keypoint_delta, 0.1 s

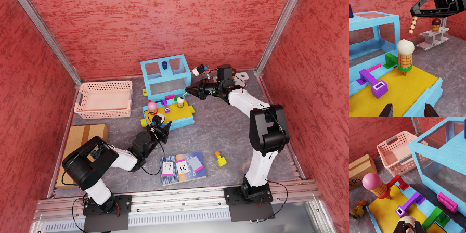R 49 687 575, -92 31 24, 34 33 88, 7. L -55 755 439, 51 11 85, 86 0 -51, 29. Camera 887, -2 85 53, 100 2 0

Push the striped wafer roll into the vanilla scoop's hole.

R499502500502502504498498493 L500500500504500498497500502
